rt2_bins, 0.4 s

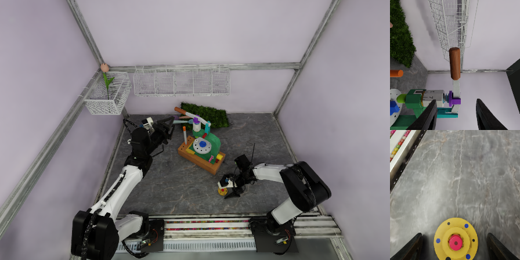R 173 -100 14, -18 68 -71, 97 25 -1, 75. L 378 155 338, 82 -57 -1, 0 -3 100, 45. Camera -113 59 888, 63 -1 -78, -2 -100 0

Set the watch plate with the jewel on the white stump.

0 125 122 134 128 130 132 44 117 117 121 147 106 120 126
